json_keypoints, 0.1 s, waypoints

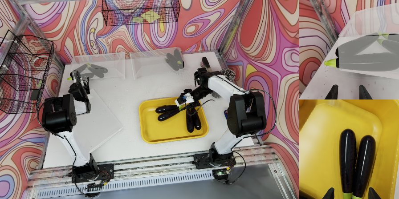R 274 -172 100, -8 65 -75, 92 33 19, 43. L 510 412 80, 89 37 -26, 30 -91 -29, 24. Camera -114 14 865, 50 -3 -86, -10 -99 -3
{"right": {"points": [283.5, -250.2, 190.5, 245.2, -182.5, 93.9, 303.3, -161.5, 106.2]}, "left": {"points": [403.3, 367.0, 110.6, 516.9, 391.8, 73.4, 503.7, 432.0, 86.1]}}

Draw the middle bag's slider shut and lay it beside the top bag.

{"right": {"points": [283.1, -250.8, 189.7, 244.2, -183.0, 93.2, 303.0, -161.8, 105.5]}, "left": {"points": [404.6, 405.1, 104.5, 522.1, 422.0, 75.5, 508.7, 464.9, 81.8]}}
